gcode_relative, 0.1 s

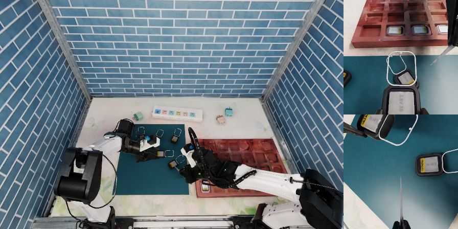R 199 2 99, 30 62 -73, 48 -75 -44, 3. L 284 116 105, 1 -86 -50, -100 0 0, 37. Camera -121 65 881, 64 -2 -77, -1 -100 2

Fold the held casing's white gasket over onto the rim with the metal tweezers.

T1 G91 G1 X0.2 Y0.5 Z0.9 A0.0 B0.0 C0.3 S0.0
T2 G91 G1 X0.0 Y0.0 Z0.0 A0.0 B0.0 C0.0 S29.5
